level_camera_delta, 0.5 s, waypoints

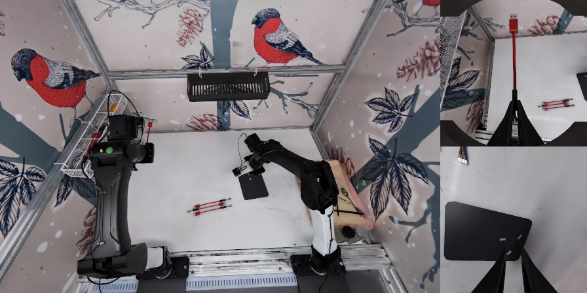R 137 820 508, -21 97 14, -43 -22 88, 25. L -282 536 413, -13 79 60, 99 12 6, 7. Camera 891, -1 77 64, 100 1 0

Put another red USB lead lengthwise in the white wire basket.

R515540497484513477501 L429466449481499542493
